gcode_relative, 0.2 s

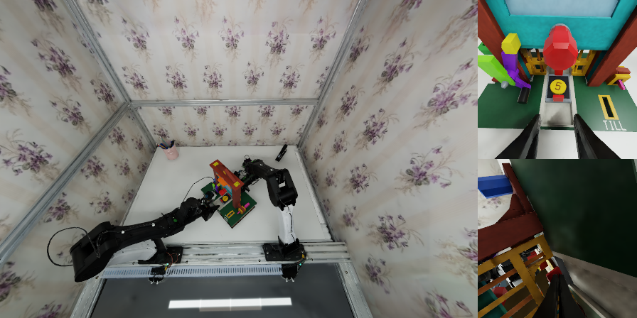R 297 -40 78, -35 75 -56, -3 -61 -80, 0. L 222 52 96, 58 -64 -50, -74 -67 0, 41. Camera -128 -71 883, 65 -1 -76, -2 -100 0

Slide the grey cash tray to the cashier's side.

T1 G91 G1 X1.0 Y-1.2 Z-0.6 A-0.4 B-0.3 C0.3 S0.0
T2 G91 G1 X-0.1 Y0.2 Z-0.3 A0.0 B0.0 C0.0 S41.7
